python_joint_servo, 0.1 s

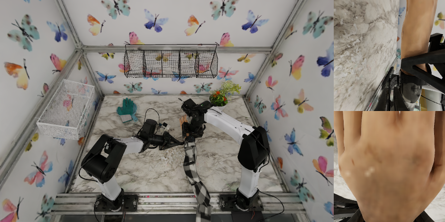R joints 36 111 98 -71 -7 35, 302 -61 134, 0 17 -99, 1 -99 -17, 59. L joints -28 98 42 20 56 -61, 266 6 121, 0 -95 -33, 2 -33 95, 7. Camera -122 70 881, 63 -1 -78, -1 -100 1
right.servo_j([0.630, 1.942, 1.703, -1.243, -0.124, 0.611])
right.gripper.move(0.059)
left.servo_j([-0.487, 1.713, 0.739, 0.357, 0.978, -1.064])
left.gripper.move(0.007)

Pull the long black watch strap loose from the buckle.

right.servo_j([0.628, 1.940, 1.703, -1.244, -0.128, 0.606])
right.gripper.move(0.021)
left.servo_j([-0.461, 1.708, 0.734, 0.328, 0.999, -1.032])
